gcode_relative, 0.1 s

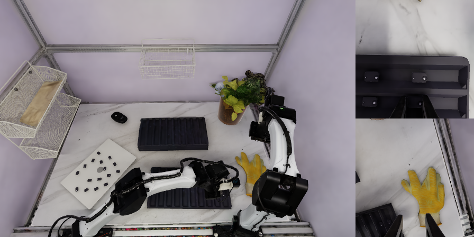R 331 -410 213, 28 -9 -96, -30 -95 0, 27. L 166 -243 30, 0 -44 -90, -100 3 -1, 17. Camera -121 -55 905, 63 -2 -77, -2 -100 0

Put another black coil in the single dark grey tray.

T1 G91 G1 X0.0 Y0.0 Z0.0 A0.0 B0.0 C0.0 S26.7
T2 G91 G1 X0.0 Y-0.1 Z0.8 A0.0 B0.0 C0.0 S1.2
